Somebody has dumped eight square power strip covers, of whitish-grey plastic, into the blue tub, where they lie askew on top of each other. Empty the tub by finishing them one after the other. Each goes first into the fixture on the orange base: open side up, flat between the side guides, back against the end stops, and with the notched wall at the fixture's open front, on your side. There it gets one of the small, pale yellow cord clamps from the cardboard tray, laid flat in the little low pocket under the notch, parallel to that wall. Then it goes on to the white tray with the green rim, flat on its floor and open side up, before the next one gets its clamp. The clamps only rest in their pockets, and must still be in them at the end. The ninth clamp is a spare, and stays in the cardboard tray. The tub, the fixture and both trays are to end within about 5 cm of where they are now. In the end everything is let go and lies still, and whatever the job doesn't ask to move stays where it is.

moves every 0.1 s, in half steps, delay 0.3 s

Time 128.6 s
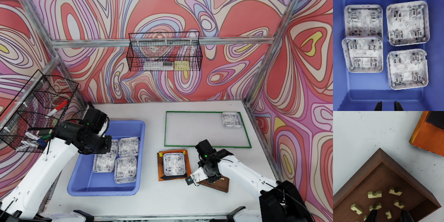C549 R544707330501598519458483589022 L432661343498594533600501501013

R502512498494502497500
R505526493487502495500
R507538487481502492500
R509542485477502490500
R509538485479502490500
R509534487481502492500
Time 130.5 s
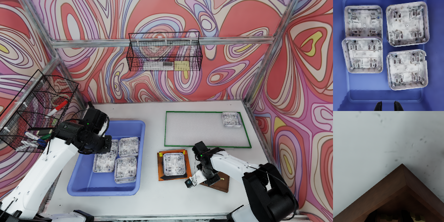C549 R545716327508600504457500590022 L432661343498594533600501501013

R502506498498500498500
R502506498498500498493
R502506498498500498493
R502506496498500500495
R504506496
R504506496
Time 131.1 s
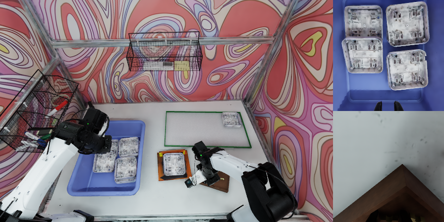C549 R545716327508600503457500590017 L432661343498594533600501501013

R503506494
R504504496498500498494
R504504496498500498494
R503504494498500498495
R503504494498500498495
R503504494498500498495
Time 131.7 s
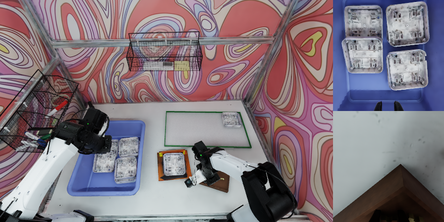C549 R545716327508600504457500590015 L432661343498594533600501501013

R500484500506504503506
R499464506517508506500
R503444510523528508500
R506424518529548507500
R513434513520570502500 L524506500498514504514
R519446508512584499500 L546514497499528506514
R519456506506590497500 L588528491497552512508
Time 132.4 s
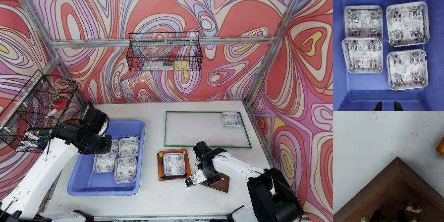C549 R546711327507599510465493593015 L432661343498594533600501501013

R521460504502592498500 L621538488498570518500
R521464504500592498500 L641550482498580522500
R520466502498592498500 L647558479499584526500
R518466502498590498500 L645558479503586528500
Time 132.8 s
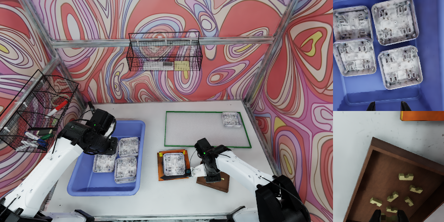C549 R548706328512599509498491600015 L440663342501595532599504485026

R516466502498590500500 L645554481505586528500
R514466503498590502500 L647546485511588525500
R514466501496590502500 L654536488514588521500
R510466501496590504500 L660538488518588516500
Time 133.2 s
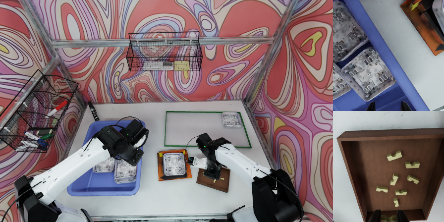C549 R552702328517599499545493589015 L468675336503596526577515438026

R508466501497590506500 L664544487520588514500
R508466501499588508500 L649562487519578512500
R508468503499588508500 L639576486519570510500
R509470509501574508500 L593566488515548509500
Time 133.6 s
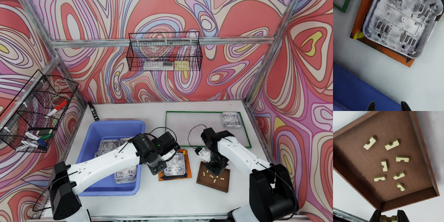C549 R555699329515598489579495561015 L493683332506596529541524412026

R510472515503560508500 L557550490509530505500
R503476514505538508500 L530524497506516501500
R497480510507522505500 L518516496504510502500
R493484509505512506500 L512518495502506504500
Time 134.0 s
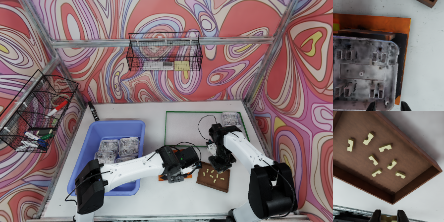C549 R559696330508598483596497527015 L509695329509595530513529405026

R491486509507506505500 L507520491503506506500
R493486511506504503500 L505518491503506506500
R493486511506504503500 L505512491502506504500
R495486511506504503500 L505512491500504504500
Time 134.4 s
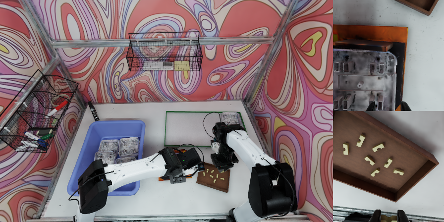C549 R559695330506598482598498519015 L510696330510594531511530405026

R495490507 L503512492
R498494502 L503512492
R500496502 L501510492
R500496502 L501506494
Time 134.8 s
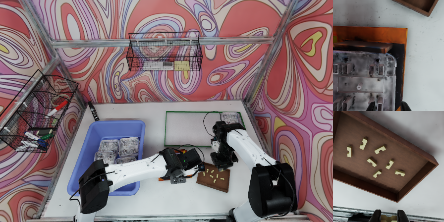C549 R558694331504598483598499518015 L510696330510594532510531405026

R500496502
hold
hold
hold
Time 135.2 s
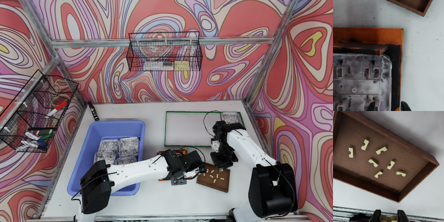C549 R558694331504599484598499517015 L511697328510594532509531405026

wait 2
L492522503505502506500
L486544505507502509500
L479562508505502514500
L477568512502502516500
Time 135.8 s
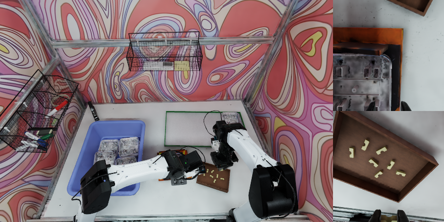C549 R558693331504599484598499517015 L511697329509594532509531405026

L484552516501500510500
L486536518501500506500
L489518513500500502474
L493508513500498502474
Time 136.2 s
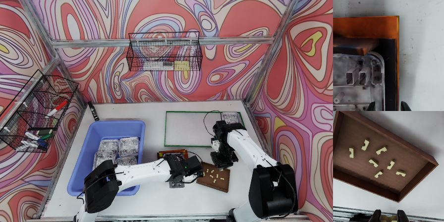C549 R558693331504599484599499517015 L507708329502595533504533406026

L493506509500498500491
L500500500500500500505
L500500500500500500505
hold
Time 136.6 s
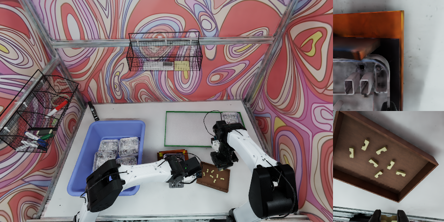C549 R558693331504599484599499517015 L507709330501594535504535406002

hold
L500500500500500500496
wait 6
L497480490497498494499
L496458480497498490499
L484426480484490482499
L474392479471482473499
L481384492466480465499
L490394505468482461499
L512442495475496468499
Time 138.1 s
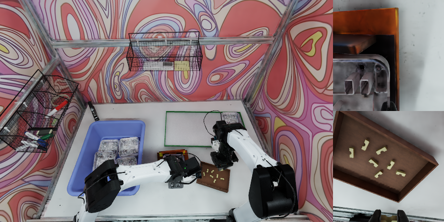C549 R558693331504599484599499517015 L505705327503595530505530405002

L528484475482512478499
L529502467487516487499
L525510467491516491499
L517512472493512495499
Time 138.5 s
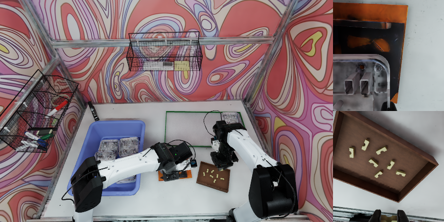C549 R558693331504599484599499517015 L503696329512597519515517403002

L512514479494508497499
L511510485496506496499
L509504489496504496499
L509500491496504496499
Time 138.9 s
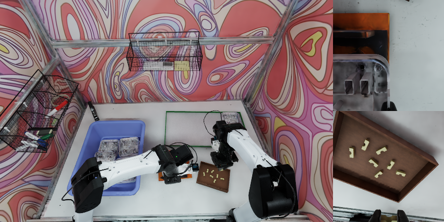C549 R558693331504599484599499517015 L505698325514598515510513401002

L509498491498504496499
L509498491497504494499
L509494491497502494499
L507494493
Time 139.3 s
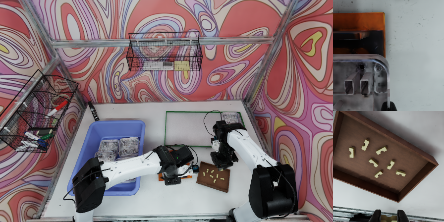C549 R558693331504599484599499517015 L506700325514598514509513401002

L504494496
L502494498
L502494500
L500494500
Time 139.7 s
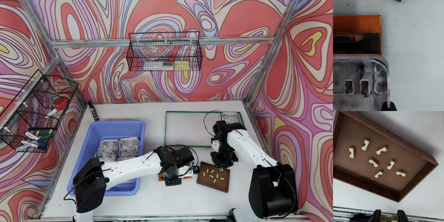C549 R558693331504599484599499517015 L506700324515598513508511401002

L500492502
L500492502
L500492500
L500494502
L500492502
L500494500
L500494500
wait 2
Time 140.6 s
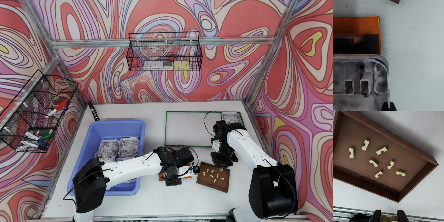C549 R558693331504599484599499517015 L507700324516598512508511401002

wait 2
L498518500498500504499
L496534498495500509499
L502540502497502506499
L511548505497500506499
L531540511500502496499
L552528515503502486499
L549508509502504478499
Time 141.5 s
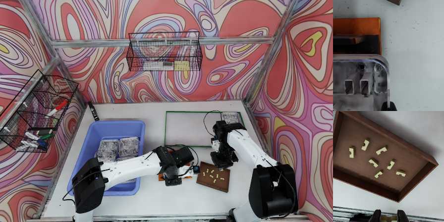C549 R558693331504599484599499517015 L507700324517598513508511401002

L540496502501504474499
L517506504496502476499
L499508510494500477499
L489522511486500485499
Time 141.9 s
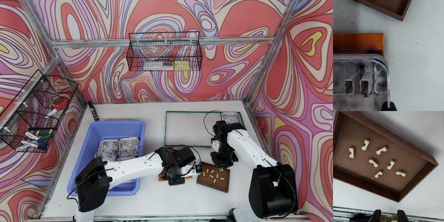C549 R558693331504599484599499517015 L512702325524596514508512401002

L479540512481498496499
L474536521484498506499
L465538528487498513499
L468538543493496515499
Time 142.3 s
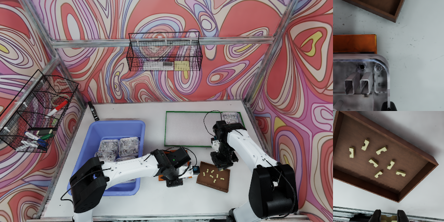C549 R558693331504599484599499517015 L511704324531595507508505400002

L478536557499494512499
L481536550501492512499
L484536538503492512499
L485536526501494512514
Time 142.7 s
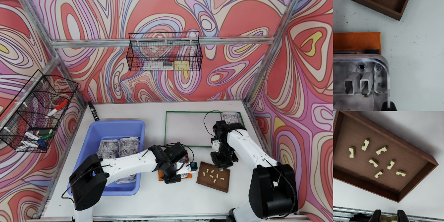C549 R558693331504599484599499517015 L509704328532595504508501400002

L484536522499494512508
L485536510495496513516
L488532497491500509509
L492524497493500507507
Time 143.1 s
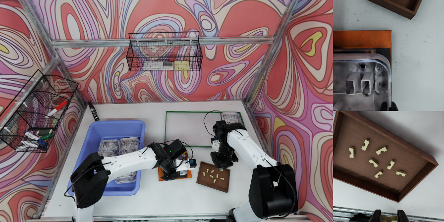C549 R558693331504599484599499517015 L508704330531595505510502400008

L496516498494500505500
L498492500500500498500
L500468500503498494500
L490434503505490491500
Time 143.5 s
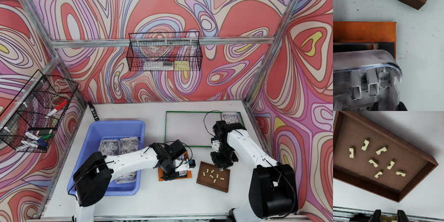C549 R558693331504599484599499517015 L507707330528596504511502401020

L478402504507482487500
L437388508505456493492
L397392515500434500493
L359418518494416505495
L339444516491408509500
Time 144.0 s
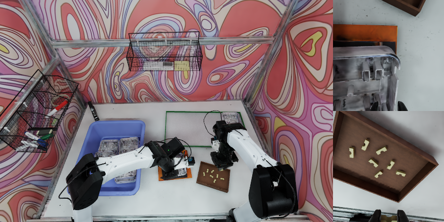C549 R558693331504599484599499517015 L505694331533594510517505402017

L332462511489408509500
L334466509489408509500
L336464507489410507500
L338462507489410507500
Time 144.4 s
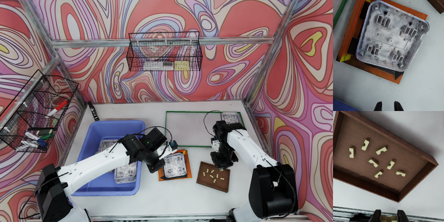C549 R558693331504599484599499517015 L484680335528593523555504417013

L342462504488412505500
L343462502488412505500
L352458507492416503500
L361450512496420500500
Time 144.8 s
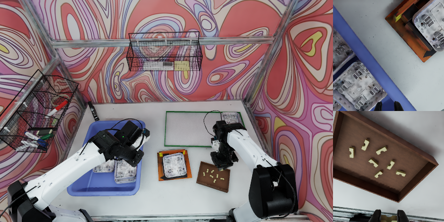C549 R558693331504599484599499517015 L459672338515594530587502450013

L393452515500438500500
L419460516504454498500
L457476508502474500500
L478488502500486500500
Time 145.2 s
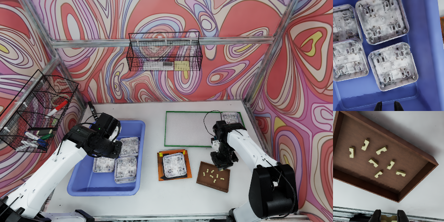C549 R558693331504599484599499517015 L437664342502595532600501490013

L492492499
L494494499
L494494501
L494494501
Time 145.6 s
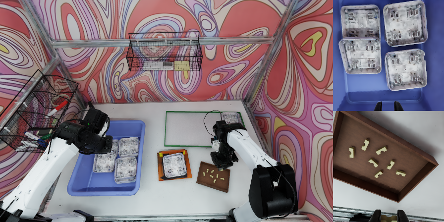C549 R558693331504599484599499517015 L432662343500594533600501499013

L494496503
L494498501
hold
hold
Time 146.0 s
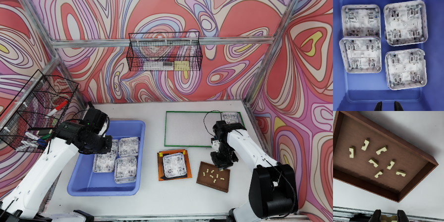C549 R558693331504599484599499517015 L432662343500594533600500500013

hold
hold
L525504508508516503514
L548508513515530507514
L593522507521554510508
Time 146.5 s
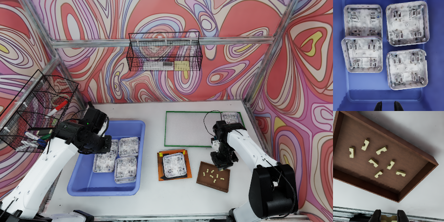C549 R558693331504599484599499517015 L432661343499594533600501501013

L628536497523572512500
L649544487525584511500
L656544488529586509500
L657544486531588505500
